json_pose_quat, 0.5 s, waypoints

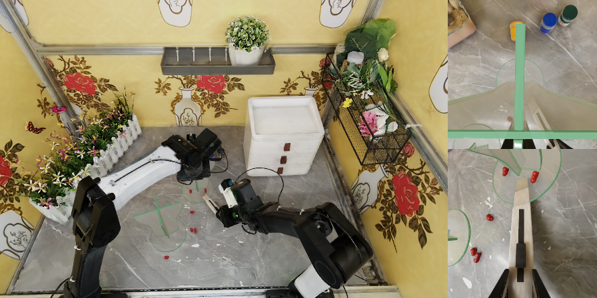R 275 -77 47, 36 55 -76, 46 -81 -37, 25. L 374 12 158, 41 4 -91, 10 -100 0, 5. Camera -138 -71 894, 64 -2 -76, -2 -100 1
{"right": {"position": [0.275, -0.077, 0.047], "rotation": [0.249, -0.919, -0.183, -0.245], "gripper": 0.025}, "left": {"position": [0.374, 0.012, 0.158], "rotation": [0.008, -0.977, -0.047, -0.208], "gripper": 0.005}}

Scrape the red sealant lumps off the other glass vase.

{"right": {"position": [0.284, -0.092, 0.044], "rotation": [0.238, -0.925, -0.159, -0.248], "gripper": 0.000}, "left": {"gripper": 0.000}}
